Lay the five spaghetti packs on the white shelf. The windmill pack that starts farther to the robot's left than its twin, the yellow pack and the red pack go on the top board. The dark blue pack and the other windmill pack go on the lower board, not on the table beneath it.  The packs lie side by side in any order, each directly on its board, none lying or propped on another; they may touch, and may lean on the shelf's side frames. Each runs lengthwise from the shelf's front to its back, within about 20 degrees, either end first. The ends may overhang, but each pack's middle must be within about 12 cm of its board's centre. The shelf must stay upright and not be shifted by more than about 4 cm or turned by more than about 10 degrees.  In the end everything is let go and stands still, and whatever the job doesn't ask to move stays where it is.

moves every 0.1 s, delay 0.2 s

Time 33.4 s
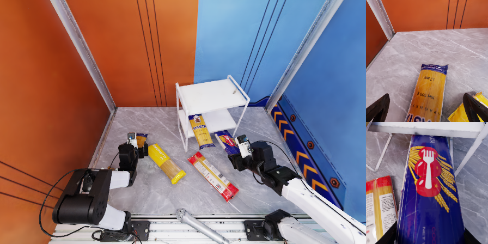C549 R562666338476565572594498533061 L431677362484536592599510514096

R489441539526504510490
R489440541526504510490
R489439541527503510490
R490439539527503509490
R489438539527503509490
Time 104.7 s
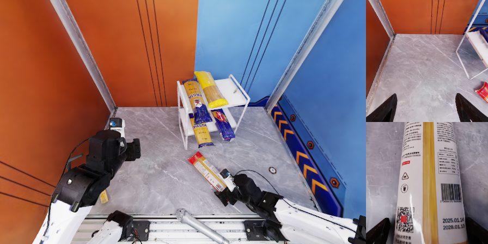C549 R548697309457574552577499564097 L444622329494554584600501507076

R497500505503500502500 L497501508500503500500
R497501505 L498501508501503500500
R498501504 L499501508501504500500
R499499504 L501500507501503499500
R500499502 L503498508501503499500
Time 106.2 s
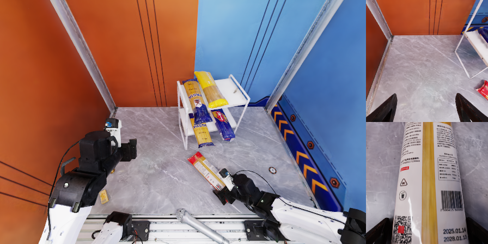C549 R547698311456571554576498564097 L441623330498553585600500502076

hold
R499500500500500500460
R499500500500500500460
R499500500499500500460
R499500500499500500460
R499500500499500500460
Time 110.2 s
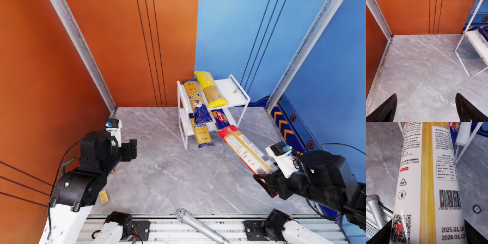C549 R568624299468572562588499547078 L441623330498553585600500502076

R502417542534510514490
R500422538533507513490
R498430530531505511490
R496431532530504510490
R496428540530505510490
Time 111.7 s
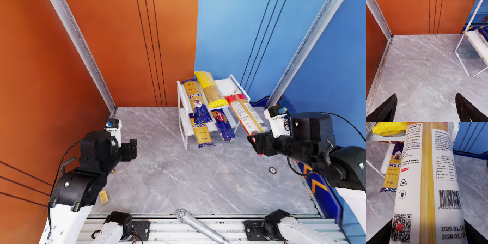C549 R569613328482563576597498524077 L441623330498553585600500502076

R498435524528502507490
R497436523527502507490
R497436523527502507490
R498436524527502507490
R498436523527502507490
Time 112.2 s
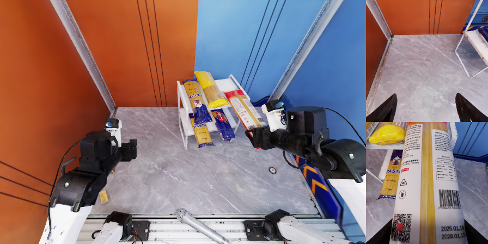C549 R568612333483561577597498523077 L441623330498553585600500502076

R499436522527502507490
R498436519527502507490
R499436517527502507490
R500436515527502507490
R500437514527502507490
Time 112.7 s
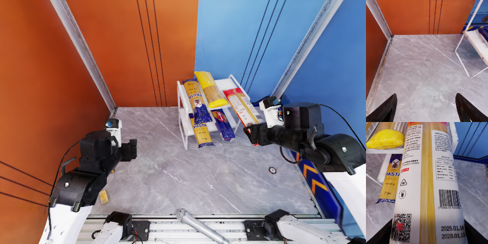C549 R567612336483561577597498523077 L441623330498553585600500502076

R500437514526502507490
R500437514526502507490
R500440514526502507490
R500449514523502506490
R499460512518501505490
R498469511514501504490
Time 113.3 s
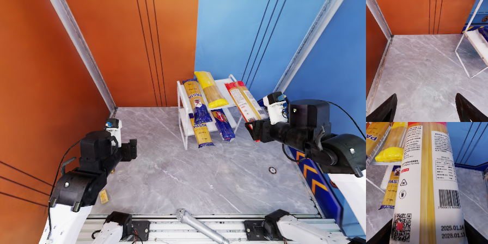C549 R567606337482555581597498522077 L441623330498553585600500502076

R497476510511500504490
R497482509509500503490
R497486507507500503490
R497490505505499502490
R498494503503499501490
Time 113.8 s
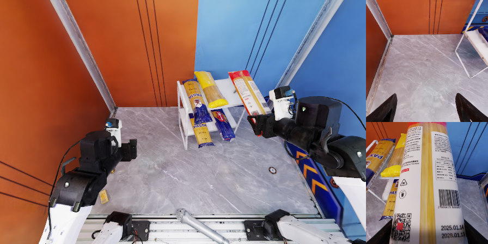C549 R567598339482544588598498521077 L441623330498553585600500502076

R499498501
hold
R499503499
R498503499
R495508513497500500490
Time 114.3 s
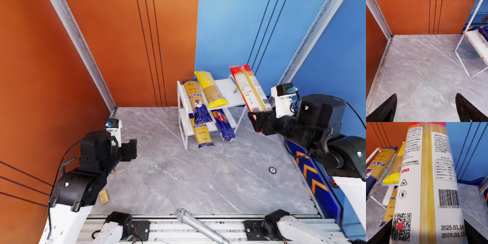C549 R567595341482540590598499521077 L441623330498553585600500502076

R493512527494500499490
R492514532494500499490
R490517538492500499490
R490516537493500499490
R491509532495500500490
R492510531495500500490
R492511528495500500490
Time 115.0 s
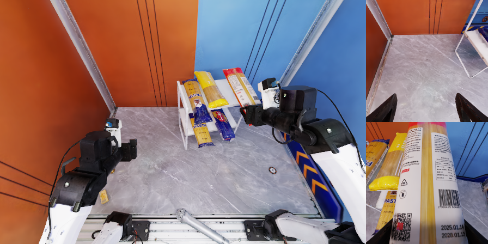C549 R565601352483548586598498520078 L441623330498553585600500502076

R493511526495500500490
R494512522495500500490
R496512517495500500490
R496510514496500500490
R497508511497500500490
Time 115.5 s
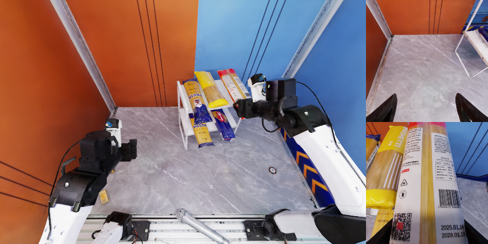C549 R562607364484554583598499520078 L441623330498553585600500502076

R497506508
R498506506497500500490
R498507506
R498508506
R499511506497500500490
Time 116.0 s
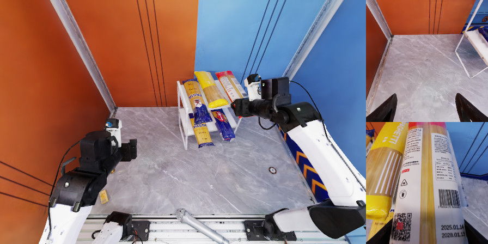C549 R561609367484556581598499520078 L441623330498553585600500502076

R499511505497500500490
R499511504496500500490
R498512503496500499490
R498511502496500499490
R499510502497500499490
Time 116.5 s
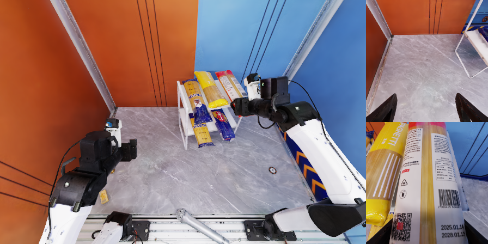C549 R561610368484556581598499520078 L441623330498553585600500502076

R499509501497500500490
R498509501497500500490
R499507500
R499506500
R500504499
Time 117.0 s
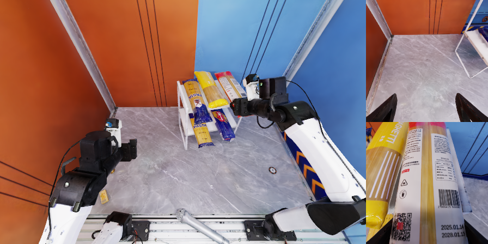C549 R561611369484557581598499520078 L441623330498553585600500502076

R500503498
R500502498
R500502498
R500502498499500500514
R501502498499500500513
R501502498499500500512
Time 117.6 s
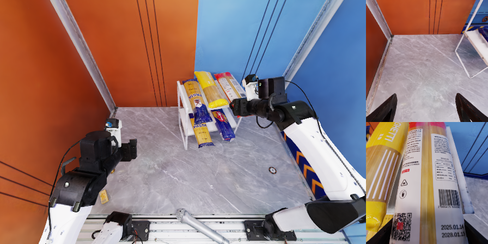C549 R561612369484558580598499520078 L441623330498553585600500502076

R501508495496500499500
R501515494493500497500
R502519492491500497500
R503520492491500497500
R503519493491500497500
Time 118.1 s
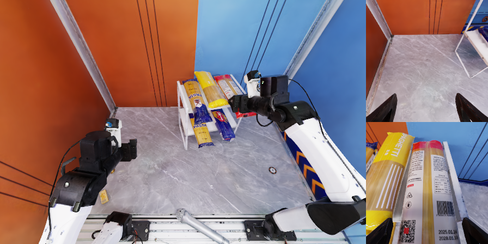C549 R560607371483551584598500519090 L441623330498553585600500502076

R504509485496500498500
R505497477501500499500
R508482466507500501500
R511470458512500502500
R515470459512501502500
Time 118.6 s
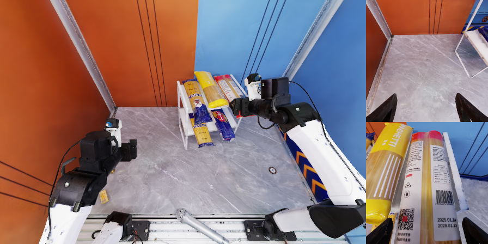C549 R562609367484554582598500519090 L441623330498553585600500502076

R518476465510502501500
R513489481506502500500
R520501486502503499500
R529509486499504498500
R534510483499504498500
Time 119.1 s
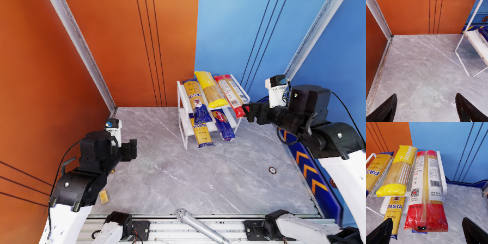C549 R566595351482541589598501520090 L441623330498553585600500502076

R530508480499502499500
R522509482498501499500
R516513486497500499500
R512516490495499499500
R507516494495498499500
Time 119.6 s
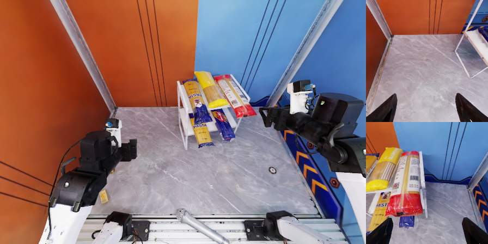C549 R581594343490537592599500511090 L441623330498553585600500502076

R506514496496498499500
R504513496496498499500
R506513495497499499500
R506512495497500500500
R506512495497500500500
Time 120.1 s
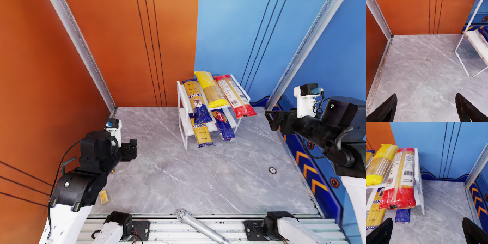C549 R585595341491539592600499510090 L441623330498553585600500502076

R506512496497500500500
R505512497496499500500
R502513499496499500500
R500512500496498500500
R498511500497498500500
